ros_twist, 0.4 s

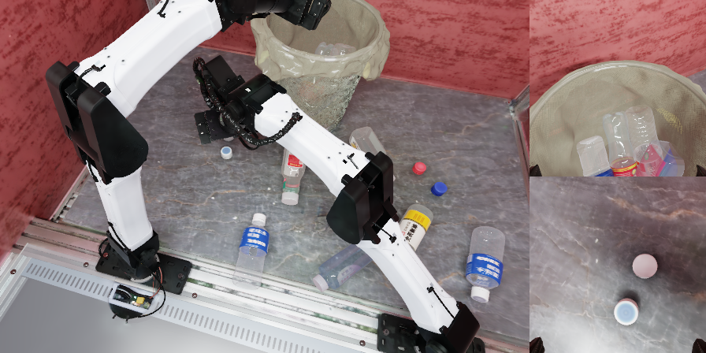R 332 216 119, 38 39 -84, 58 -81 -11, 90. L 485 76 370, 82 -38 -42, -44 -90 -5, 91. Camera -120 2 701, 51 13 -85, 25 -97 0

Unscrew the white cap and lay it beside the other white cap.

right_twist: {linear: {x: 0.001, y: 0.000, z: 0.001}, angular: {x: 0.00, y: 0.00, z: 0.00}}
right_gripper: {position: 0.091}
left_twist: {linear: {x: 0.002, y: 0.000, z: -0.001}, angular: {x: 0.00, y: 0.00, z: 0.00}}
left_gripper: {position: 0.091}
